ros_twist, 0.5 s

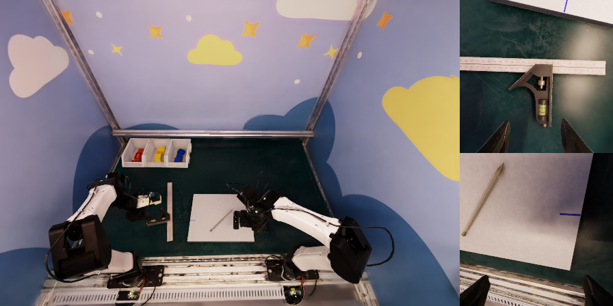R 148 -128 80, 2 24 -97, -5 -97 -24, 95. L 228 290 88, 10 -43 -90, -98 -21 -2, 54. Camera -156 -26 891, 67 -5 -74, -4 -100 3

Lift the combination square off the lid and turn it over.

right_twist: {linear: {x: 0.000, y: 0.000, z: 0.000}, angular: {x: 0.00, y: 0.00, z: 0.00}}
right_gripper: {position: 0.096}
left_twist: {linear: {x: -0.004, y: 0.005, z: -0.019}, angular: {x: 0.00, y: -0.03, z: -0.05}}
left_gripper: {position: 0.054}
